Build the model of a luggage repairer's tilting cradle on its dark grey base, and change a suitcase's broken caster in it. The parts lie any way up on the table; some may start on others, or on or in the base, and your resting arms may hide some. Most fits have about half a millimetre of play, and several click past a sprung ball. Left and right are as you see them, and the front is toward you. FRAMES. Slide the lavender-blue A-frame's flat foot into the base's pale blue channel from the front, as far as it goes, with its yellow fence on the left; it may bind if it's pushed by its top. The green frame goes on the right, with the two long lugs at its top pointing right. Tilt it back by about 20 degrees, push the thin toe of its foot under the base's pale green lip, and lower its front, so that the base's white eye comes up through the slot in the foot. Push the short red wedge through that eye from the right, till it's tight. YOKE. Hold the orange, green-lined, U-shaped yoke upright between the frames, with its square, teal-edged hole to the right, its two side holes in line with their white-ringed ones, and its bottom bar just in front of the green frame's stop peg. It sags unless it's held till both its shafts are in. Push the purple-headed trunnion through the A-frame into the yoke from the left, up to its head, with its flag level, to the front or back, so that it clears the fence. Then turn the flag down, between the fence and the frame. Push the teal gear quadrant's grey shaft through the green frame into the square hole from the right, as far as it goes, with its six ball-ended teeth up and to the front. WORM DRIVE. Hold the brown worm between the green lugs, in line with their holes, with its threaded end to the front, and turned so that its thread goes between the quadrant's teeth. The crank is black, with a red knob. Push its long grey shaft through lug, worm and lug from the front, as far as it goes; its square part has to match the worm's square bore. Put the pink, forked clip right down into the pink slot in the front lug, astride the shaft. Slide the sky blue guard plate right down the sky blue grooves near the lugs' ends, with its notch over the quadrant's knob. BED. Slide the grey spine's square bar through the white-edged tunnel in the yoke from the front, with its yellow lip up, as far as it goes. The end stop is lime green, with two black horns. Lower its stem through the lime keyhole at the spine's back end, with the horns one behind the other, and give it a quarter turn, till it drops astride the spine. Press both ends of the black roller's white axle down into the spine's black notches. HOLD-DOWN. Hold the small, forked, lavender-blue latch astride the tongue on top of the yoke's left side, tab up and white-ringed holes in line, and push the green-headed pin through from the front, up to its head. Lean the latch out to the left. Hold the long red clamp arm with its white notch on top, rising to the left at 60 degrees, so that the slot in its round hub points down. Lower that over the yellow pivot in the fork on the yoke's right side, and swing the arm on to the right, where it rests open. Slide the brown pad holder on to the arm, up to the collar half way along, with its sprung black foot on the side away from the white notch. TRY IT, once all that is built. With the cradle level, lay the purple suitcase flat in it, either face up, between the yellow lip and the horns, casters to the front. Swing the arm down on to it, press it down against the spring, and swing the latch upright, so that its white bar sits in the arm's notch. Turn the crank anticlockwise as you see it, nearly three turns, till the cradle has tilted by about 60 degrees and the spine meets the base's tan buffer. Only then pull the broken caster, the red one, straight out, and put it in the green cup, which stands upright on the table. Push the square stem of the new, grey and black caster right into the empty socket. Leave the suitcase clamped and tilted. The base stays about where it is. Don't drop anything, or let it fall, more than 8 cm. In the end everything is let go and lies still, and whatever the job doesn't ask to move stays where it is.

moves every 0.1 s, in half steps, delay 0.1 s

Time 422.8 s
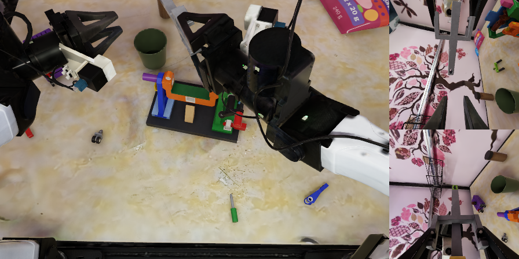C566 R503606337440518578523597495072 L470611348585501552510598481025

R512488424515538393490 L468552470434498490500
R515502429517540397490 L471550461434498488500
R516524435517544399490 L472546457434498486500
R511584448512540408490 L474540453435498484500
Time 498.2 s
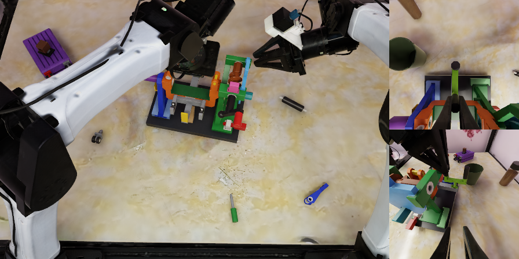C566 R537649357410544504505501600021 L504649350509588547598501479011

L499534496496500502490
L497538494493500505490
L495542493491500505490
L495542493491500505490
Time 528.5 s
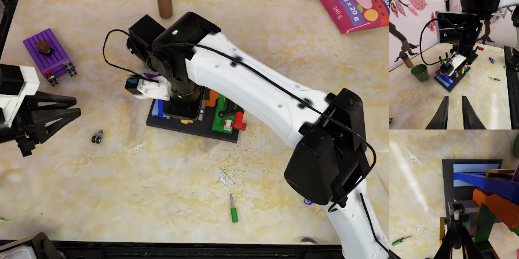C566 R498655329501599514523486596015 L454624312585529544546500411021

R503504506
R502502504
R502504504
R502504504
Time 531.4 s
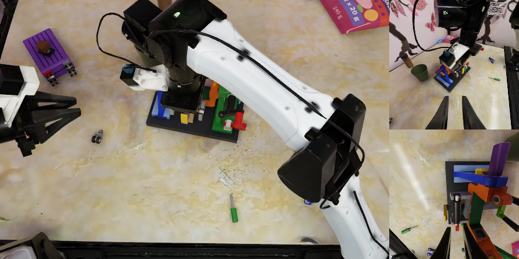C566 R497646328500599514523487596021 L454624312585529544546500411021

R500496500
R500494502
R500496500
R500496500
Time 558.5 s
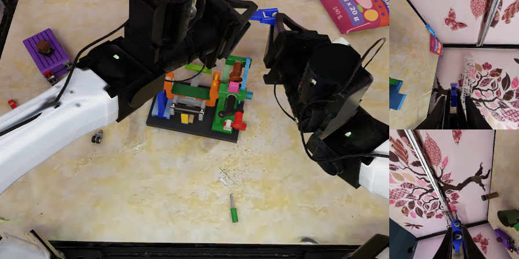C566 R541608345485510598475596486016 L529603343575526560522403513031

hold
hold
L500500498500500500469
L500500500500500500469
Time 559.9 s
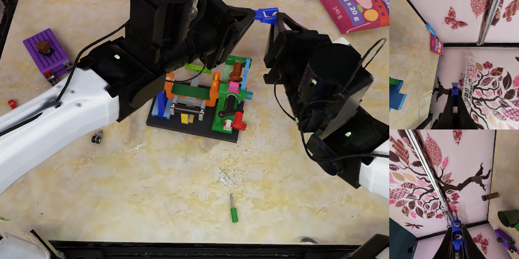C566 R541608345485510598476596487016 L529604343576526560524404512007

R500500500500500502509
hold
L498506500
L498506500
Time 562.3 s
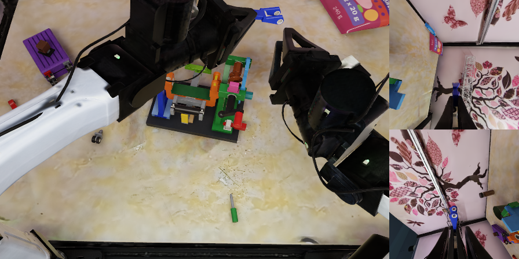C566 R542607335485511598475596486027 L530603343576526559523403512007

hold
hold
R496480497519496490500
R493460493534494480500
R486444484554490465507
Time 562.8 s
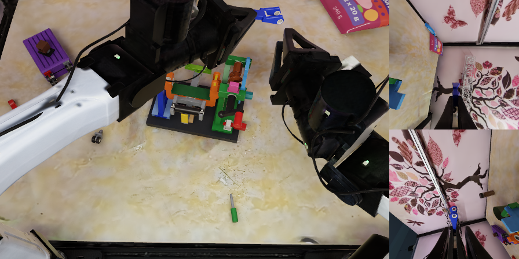C566 R542608335485509598478597488027 L530603343576526559523403512007

R481424476571488455507
R480420468583484443511
R477420463592484434507
R475430465586484434508
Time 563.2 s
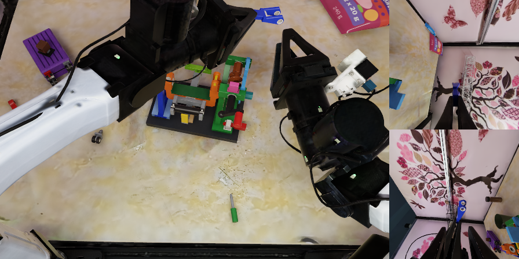C566 R541604332479488597501599513038 L530603343576526559523403512007

R478438467583486439505
R482444470570486449506
R484454472561488454500
R489466479546490466500
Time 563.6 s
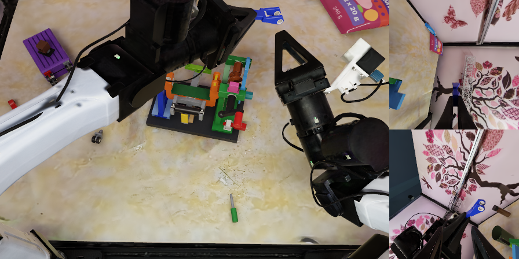C566 R539599330466467588526587543046 L530603343576526559523404512007

R492480487533492474500
R493488493522494483500 L507504491486510500494
R493492493515496488500 L512508484472520502494
R495494495511496493500 L521488475453534498494
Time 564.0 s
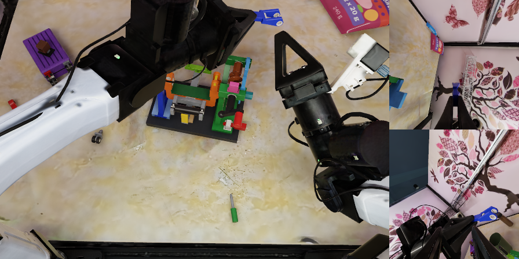C566 R538596328460459582534577555047 L530604342577528557524404515007

R498496496507498495500 L523468473443542493494
R498498498507498495500 L514458464430550489494
R500498500505498495500 L506462449418556486494
L495486448416554487494
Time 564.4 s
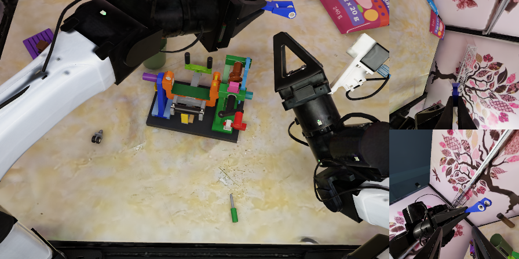C566 R538596328458458581535575557047 L532594340587534536523408532007

L491506449420552486494
L486524455428544489494
L485522464436538490494
L487510475452526490494
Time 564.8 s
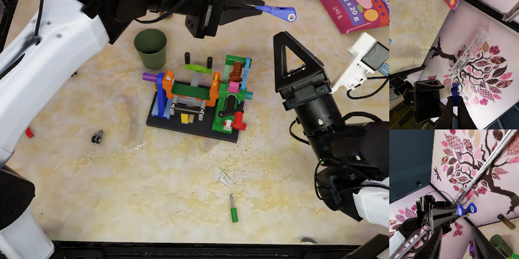C566 R538595328457457579535573559047 L530593335594535506526421556007

L488498485466520490494
L493494489479514493494
L497496494487510496494
L500500498492508497494
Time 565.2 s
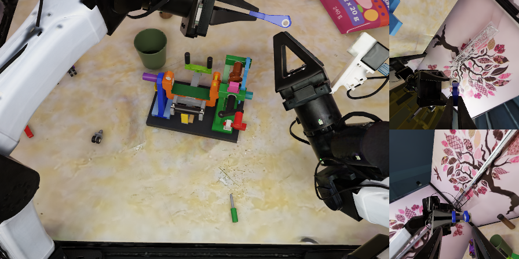C566 R538596328457457579535573559047 L528593333595532495528429565007

L500502500494506497494
L500502502494504497494
L500504502494504499494
L501504504496504499494
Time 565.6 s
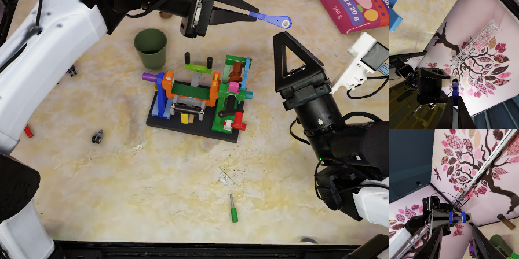C566 R538596328457457579535573559047 L528592332595531493528430566007

L501502504
hold
L500496498
L500494498
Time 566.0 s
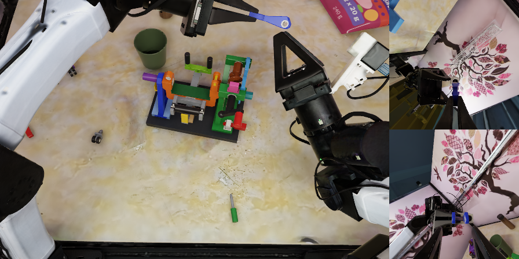C566 R538596328457457579535573559047 L528593333595530491529432567007

hold
hold
hold
hold
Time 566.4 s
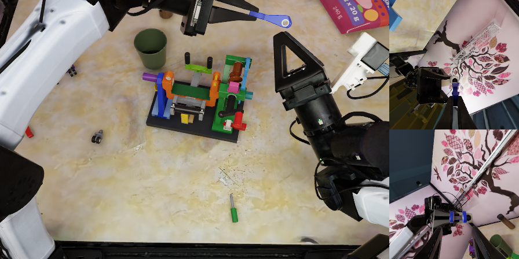C566 R538596328457457579535573559047 L528593333595530490529431567007

R494498513
R487494524
R484488530498500500500
R489474522
R489460524504500503500
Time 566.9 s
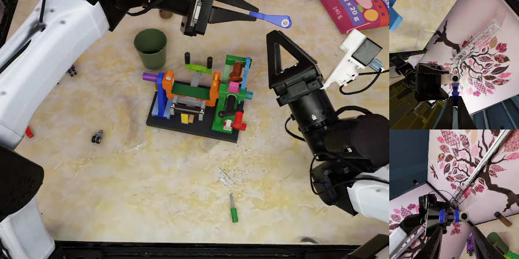C566 R536598331456460581537574556047 L528593333595530490529432567007

R484460530
R485466528
R490476517
R497486506
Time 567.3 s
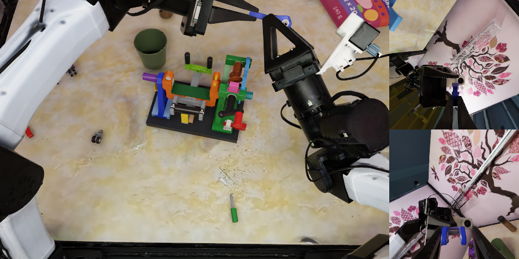C566 R534594335457459580536574557047 L528593333595530490529431567007

R497486504
R498484502
R498484502
R498490502
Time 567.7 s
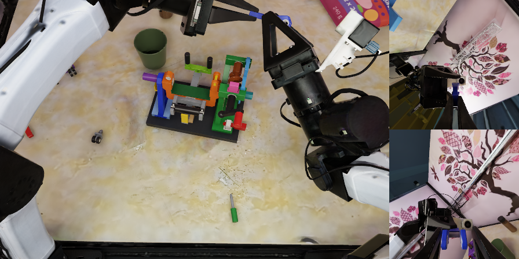C566 R534593335457459580536574557047 L528593333595530490529431567007

R498494500
hold
hold
hold
R500500500502500502460
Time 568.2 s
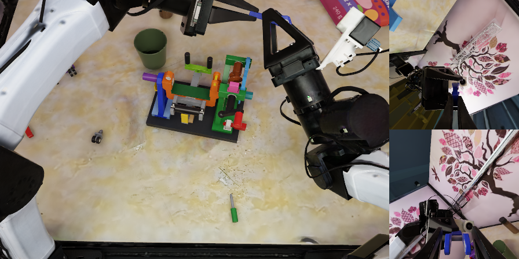C566 R534592335457458580536574557047 L528593333595530490529431567007

R500500500502500502460
R500498498502500502472
R500498498502500500476
R500498498502500500476
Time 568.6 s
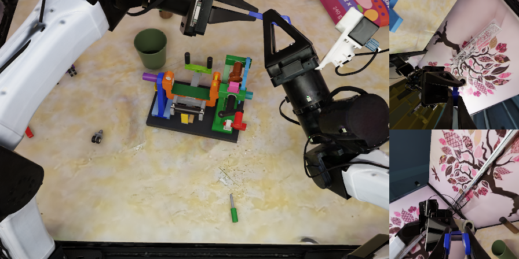C566 R534593335457458580536574558024 L528593333595531491529431567007

R500498498502500500476
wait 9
L502500500500500500514
L502500500500500500512
L500500500500500500510
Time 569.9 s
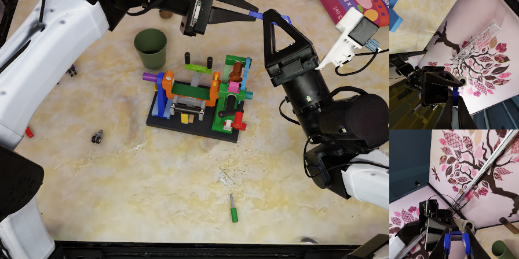C566 R534592335457458580536573558024 L528593333595530491529431567013

hold
R500504502
R500504502
R500504502 L484500498
R500504500 L471498496498502500500
R500504500 L463496493
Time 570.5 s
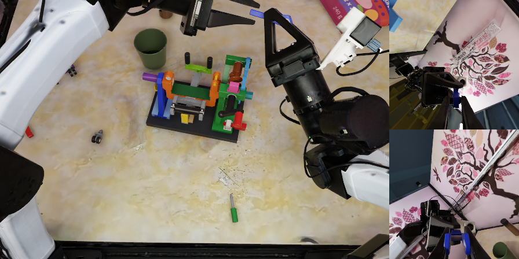C566 R534592335457457579535573559024 L528593333595530491528431567018

R500504502 L465496492
R500504500 L468490490
L472486485
L472480487
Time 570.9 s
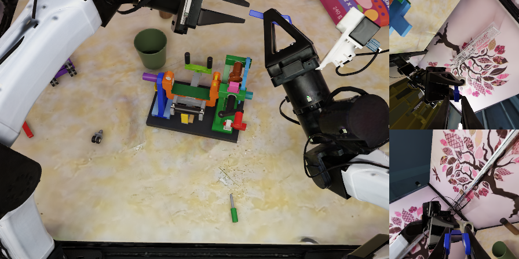C566 R534592335457457580536573558024 L524594335595531491529433568018

L470478490
L471476492
L473482491502502500500
L477486491
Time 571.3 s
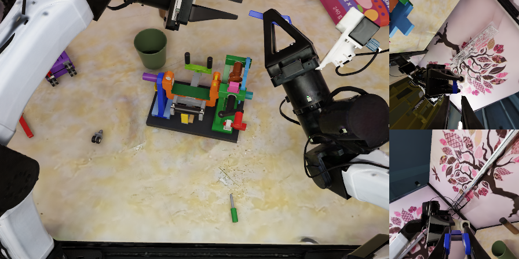C566 R534592335457458580536573558024 L521591335595531491528432568018

L483492490
L487494490
L489496489
L491496491
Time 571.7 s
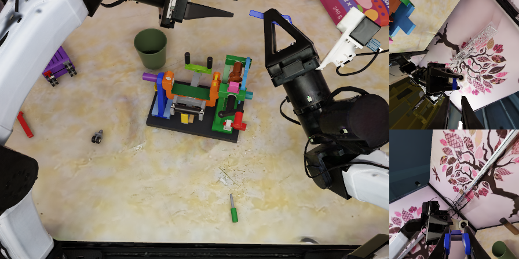C566 R534592335457458580536573558024 L520591335595531491529432567018

L491494491
L491494493
L493494493
L495494495
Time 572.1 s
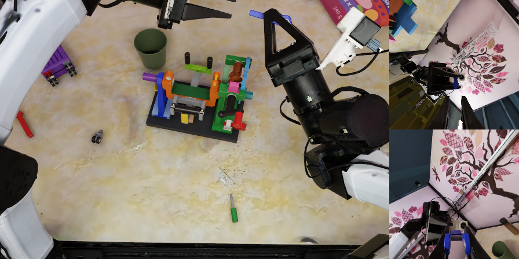C566 R534592335457458580536573558024 L519591335595531491529432568018

L497494494
L499492496
L499494496
L500496498
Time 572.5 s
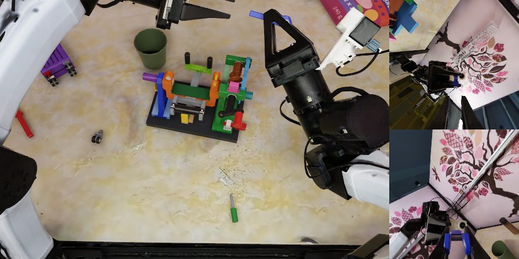C566 R534592335457458580536573558024 L519590334595531490529432567018

hold
hold
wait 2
L503496506519502493500
L507490511539506489500
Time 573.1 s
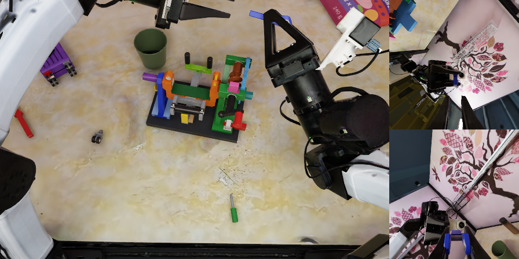C566 R534592335457458580536573558024 L519590334595531490529431567018

L512484513564510484500
L516478516584514479500
L516476514600518475500
L518472512612518474500
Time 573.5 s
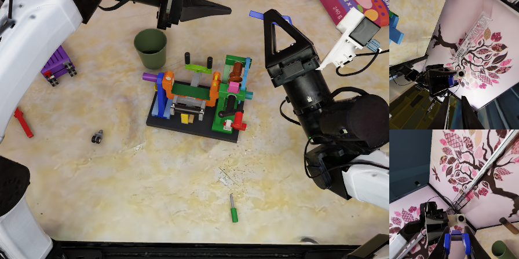C566 R534592335457458580536573558024 L519589335596526494526415545018

L515472506619518473505
L512468502623516472505
L510466497625514472505
L509464493627512472500
